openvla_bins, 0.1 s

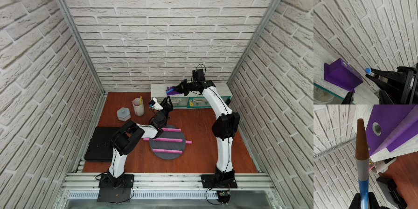R 126 -111 885, -79 3 61, 29 90 34, 8. L 69 -39 849, 20 -89 42, 47 -28 -83, 33. Camera 879, 0 -63 -78

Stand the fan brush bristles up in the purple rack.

128 126 127 138 133 123 0 119 130 130 125 123 133 99
